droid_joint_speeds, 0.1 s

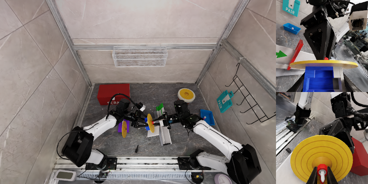R joints 27 68 44 -15 -60 -66, 194 -43 228, -6 95 -32, 85 21 48, 17. L joints -29 83 47 -1 73 9, 200 8 222, -27 -95 -16, -88 17 45, 56. Camera -116 60 901, 64 0 -77, 0 -100 0

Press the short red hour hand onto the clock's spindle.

[-0.18, -0.08, 0.06, -0.29, -0.13, -0.22, 1.00, 0.01, 0.00, 0.01, -0.04, 0.00, 0.03, 0.83]
